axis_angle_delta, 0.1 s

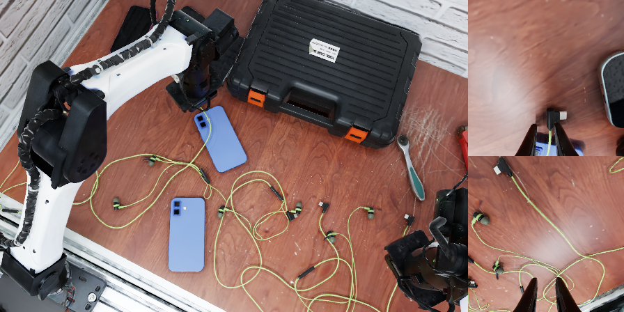R 279 -266 100, 2 -3 -100, -64 -77 1, 22. L 444 220 19, 0 5 -100, 90 -44 -2, 21. Camera 149 1 758, 28 12 -95, 42 -91 1

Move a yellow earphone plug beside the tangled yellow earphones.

right rotation: -0.13 0.99 -0.11 0.1; gripper: 2.1
left position: 0.3 -0.2 -0.8; rotation: -0.74 -0.67 -0.01 0.7; gripper: 2.1
